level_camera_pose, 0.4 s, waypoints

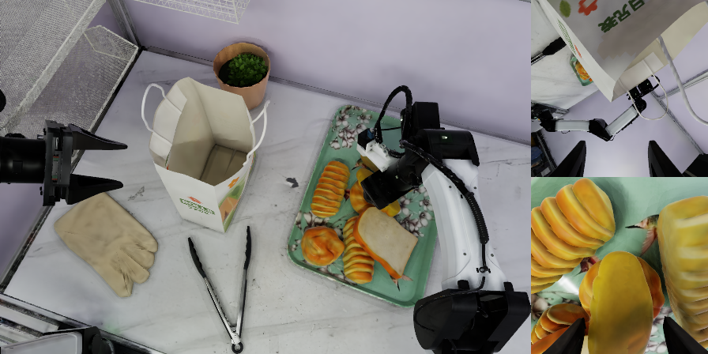R 254 717 283, -9 99 12, 84 1 55, 71. L -216 465 218, 82 54 20, 20 -58 79, 49. Camera 789, 0 92 40, 100 0 0
R563679321491599512584501555071 L446616305582554520520442579049

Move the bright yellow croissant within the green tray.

R563683321493599510584501554066 L446616304582554520520441579050
